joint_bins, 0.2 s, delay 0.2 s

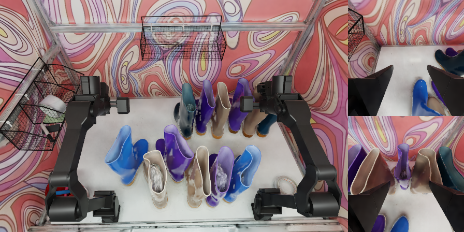R joints 0 70 75 -45 0 0, 351 -303 289, 76 0 -65, 0 -100 -1, 86. L joints -1 69 79 -51 0 0, 340 302 302, 75 -1 -66, -1 -100 0, 74. Camera -208 43 874, 64 0 -77, -1 -100 -1

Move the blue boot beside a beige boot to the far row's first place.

128 128 128 128 128 128 255 100 112 140 86 118 118 203
